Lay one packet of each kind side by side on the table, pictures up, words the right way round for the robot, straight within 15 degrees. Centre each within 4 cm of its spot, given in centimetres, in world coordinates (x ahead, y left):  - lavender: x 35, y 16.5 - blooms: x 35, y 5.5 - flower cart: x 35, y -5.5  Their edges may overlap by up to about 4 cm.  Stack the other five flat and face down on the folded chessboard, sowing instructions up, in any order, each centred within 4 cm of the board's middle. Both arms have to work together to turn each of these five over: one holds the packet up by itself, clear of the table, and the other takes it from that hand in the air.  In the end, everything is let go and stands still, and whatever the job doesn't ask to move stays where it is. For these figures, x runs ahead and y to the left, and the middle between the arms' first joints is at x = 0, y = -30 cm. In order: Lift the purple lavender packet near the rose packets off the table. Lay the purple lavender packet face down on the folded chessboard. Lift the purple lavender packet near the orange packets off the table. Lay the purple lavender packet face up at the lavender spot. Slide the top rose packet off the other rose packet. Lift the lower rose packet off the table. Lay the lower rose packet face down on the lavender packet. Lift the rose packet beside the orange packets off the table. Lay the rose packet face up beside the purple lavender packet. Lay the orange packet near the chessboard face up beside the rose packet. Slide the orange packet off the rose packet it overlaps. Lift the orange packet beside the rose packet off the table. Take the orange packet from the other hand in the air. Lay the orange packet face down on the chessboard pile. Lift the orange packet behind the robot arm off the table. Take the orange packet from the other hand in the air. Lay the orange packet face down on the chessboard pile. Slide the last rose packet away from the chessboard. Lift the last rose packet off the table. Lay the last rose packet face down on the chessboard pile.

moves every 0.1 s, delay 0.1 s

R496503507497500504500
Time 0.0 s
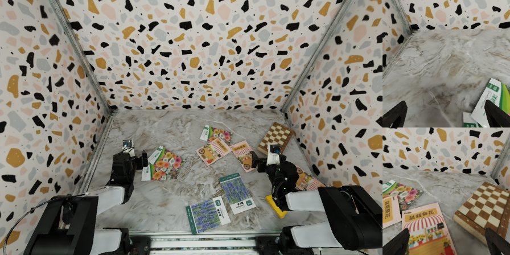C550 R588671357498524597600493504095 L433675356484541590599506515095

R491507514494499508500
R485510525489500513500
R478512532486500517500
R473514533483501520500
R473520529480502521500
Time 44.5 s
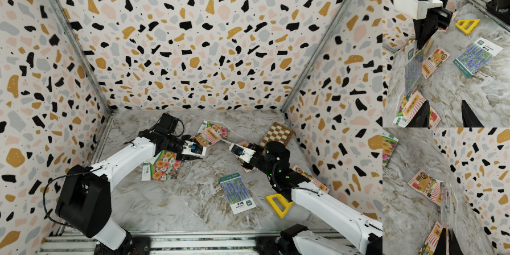C550 R553653353453539579545434560004 L513650341586551503478543413039

R532493532514511490497 L499504499
R534494531514511489497 L500504500
R533494528513511490497 L500502500
R535496526512512489497
R538497525511512488497
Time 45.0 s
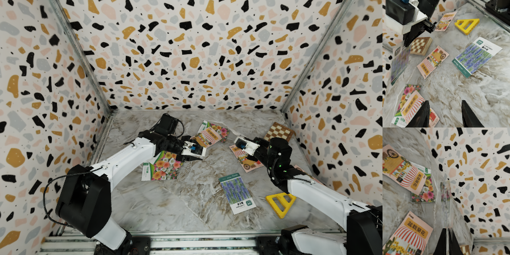C550 R565654364468533589543422545004 L513651341586551502477542412039

R537498523510512489497
R540500521509513488497
R541500520510513487497
R540500518509512488497
R542503516508513487497
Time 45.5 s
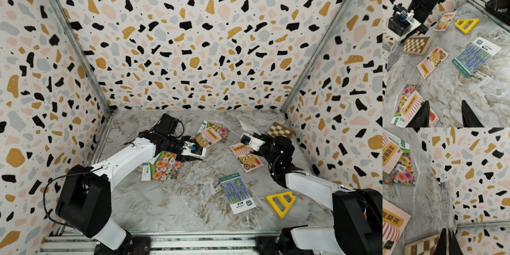C550 R579657373486528595537413531004 L513651341586551502477542412039

R543504513507513487497
R542504511507513487497
R544507508506513487497
R545509506505514487497
R544512504504513487497
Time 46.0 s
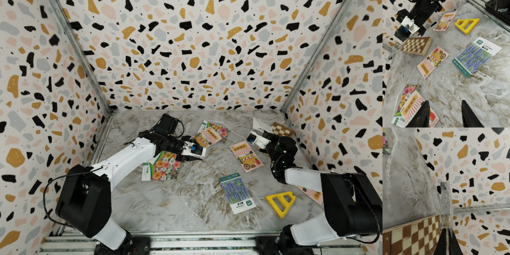C550 R594660378505523597528406521004 L513651341586551502477542412039

R544516500502513487497
R543518497501513487497
R543520495501514487497
R539524492500513489497
R534527490499511490497
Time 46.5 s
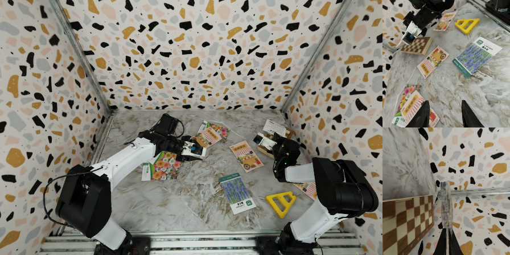C550 R610668380523520595517403516004 L513651341586551502477542412039

R523525491499508493497
R513523493500505495497
R506519494501503497497
R504517493501502498497
R504515493496502502514
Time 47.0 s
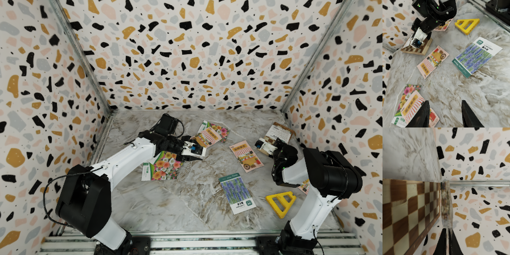C550 R617677379531520593512402517004 L513651341586551502478542412039

R504514494491502506509
R504515494487502510518
R504514495485501513510
R503514496484501515516
R501520495482501516510
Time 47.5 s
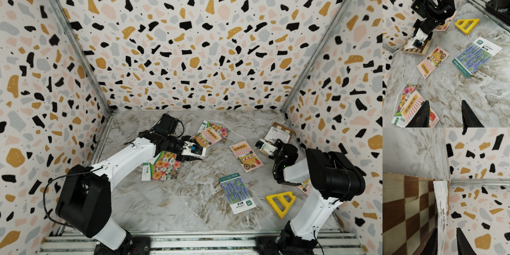C550 R618680379530530590518405525026 L513651341586551502478542412039

R490520482485501512506
R479516469489500509500
R482512470492501505500
R481502471495501504500
R486493475496502502500
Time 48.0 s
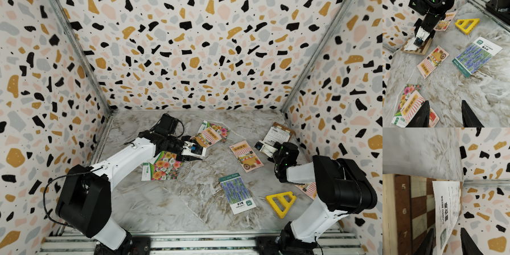C550 R613683374525543587528411536034 L513651341586551503478542412039

R491494477497503502500
R495491481497503502500
R500495483495503502500
R500496483495502501500
R499496485495502501500
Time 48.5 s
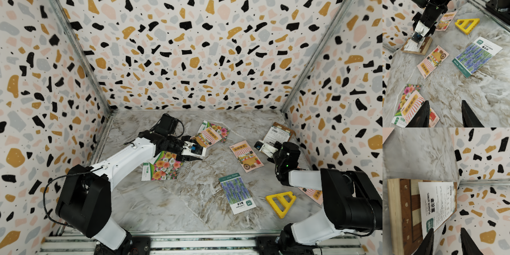C550 R610675370526542587528411535034 L513651341586551503478542412039

R499499487495502501500
R499502488495502501500
R500500489496501501500
R500498491497501501500
R500496492497501501500
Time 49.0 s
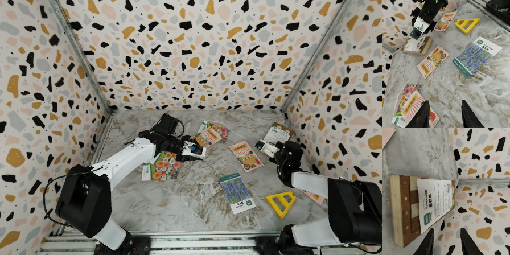C550 R609672367526544586528411536034 L513651341586551503478542412039

R500496493497501501500
R500498494
R500498496
R500500497
R500499497
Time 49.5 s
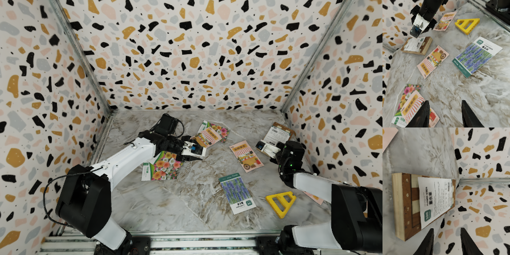C550 R609671366526546585529412538034 L513651341586551503478542412039

R500498498
R500498498
R501498499
hold
hold
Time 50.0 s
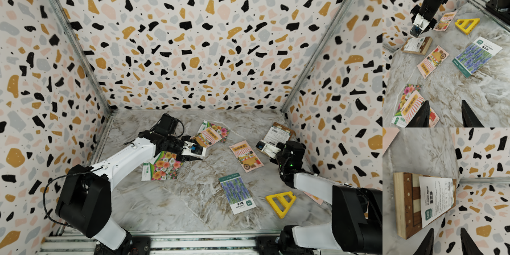C550 R609671365526546585529413539034 L513651341586551503478542412039

hold
hold
hold
R491501501499500505540
R483503501497500509540
